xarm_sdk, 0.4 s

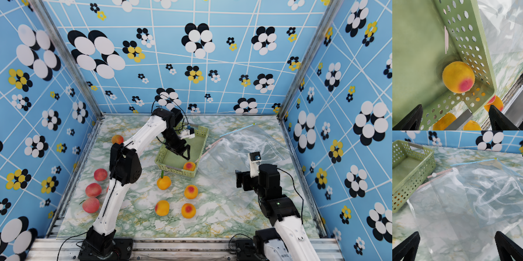R 261 -262 176, 81 13 -58, 16 -99 0, 92. L 379 20 110, -25 -38 -89, -62 -65 45, 82. Camera -118 -50 904, 63 1 -77, 1 -100 0
right.set_servo_cartesian([260.5, -261.9, 175.8, 180.0, -54.6, 9.1])
right.set_gripper_position(847)
left.set_servo_cartesian([379.0, 20.2, 109.7, 153.2, -4.5, -41.4])
left.set_gripper_position(754)

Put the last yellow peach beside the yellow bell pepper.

right.set_servo_cartesian([260.6, -261.9, 175.7, 180.0, -54.6, 9.1])
right.set_gripper_position(850)
left.set_servo_cartesian([375.0, 4.4, 75.6, 150.0, -5.0, -39.4])
